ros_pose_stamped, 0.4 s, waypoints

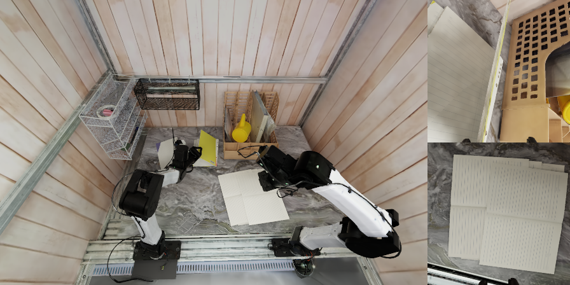R 184 -138 296, 40 11 -91, 27 -96 1, 17. L 461 136 110, 80 -43 -41, 12 -56 82, 39. Camera -113 68 884, 63 -2 -77, -2 -100 1
right_pose: {position: {x: 0.1839, y: -0.1375, z: 0.2958}, orientation: {x: -0.968, y: -0.133, z: -0.213, w: 0.026}}
right_gripper: {position: 0.0165}
left_pose: {position: {x: 0.4609, y: 0.1360, z: 0.1104}, orientation: {x: 0.799, y: 0.257, z: 0.378, w: 0.391}}
left_gripper: {position: 0.0386}

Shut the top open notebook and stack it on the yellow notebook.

right_pose: {position: {x: 0.1840, y: -0.1374, z: 0.2959}, orientation: {x: -0.967, y: -0.133, z: -0.214, w: 0.027}}
right_gripper: {position: 0.0156}
left_pose: {position: {x: 0.4555, y: 0.1551, z: 0.0675}, orientation: {x: 0.771, y: 0.441, z: 0.254, w: 0.382}}
left_gripper: {position: 0.0551}
